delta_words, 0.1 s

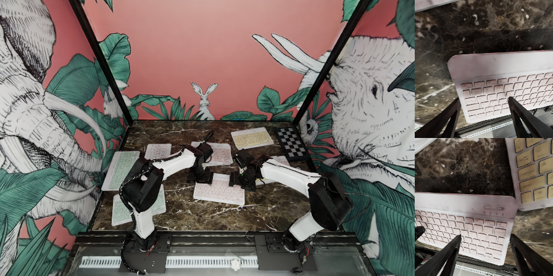R 160 806 363, -22 97 5, 96 23 -14, 80. L -14 812 383, 19 98 -8, 97 -20 -13, 78. Camera 869, 1 77 64, 100 -1 0

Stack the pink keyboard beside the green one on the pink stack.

R left 28 up 13 away 34 ccw 5 tipleft 7 open 1 L right 11 up 13 away 27 cw 2 tipright 5 close 1
